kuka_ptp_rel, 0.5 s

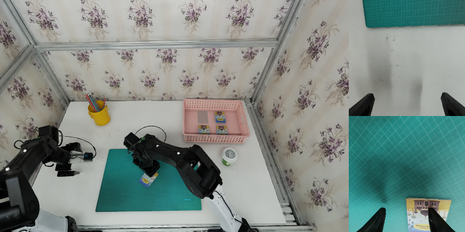R joints 50 128 100 -55 0 90, 285 51 24, 8 9 -99, -63 -77 -12, 56. L joints 17 89 59 -49 14 107, 296 354 77, 25 -18 -95, -97 -1 -25, 87. Camera -115 -77 881, 64 0 -76, -1 -100 0

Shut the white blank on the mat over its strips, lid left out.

R: GRIP(56.1)
L: PTP_REL {A1 0.10, A2 0.14, A3 0.24, A4 -0.18, A5 0.12, A6 0.24}
L: GRIP(87.2)
